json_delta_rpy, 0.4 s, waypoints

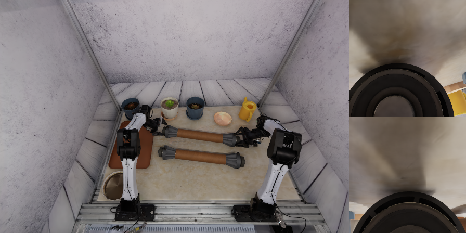R 405 -304 52, 14 69 -71, -98 18 -1, 75. L 490 172 64, 11 -68 -72, 95 -15 28, 75. Camera -123 50 924, 65 5 -76, 1 -100 -5

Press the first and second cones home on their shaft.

{"right": {"position": {"x": 0.4, "y": 13.4, "z": 2.6}, "rotation": {"roll": 1.4, "pitch": 0.4, "yaw": 0.8}, "grip": 0.85}, "left": {"position": {"x": -6.4, "y": -12.1, "z": -14.5}, "rotation": {"roll": 2.0, "pitch": 1.5, "yaw": -1.4}, "grip": 0.85}}
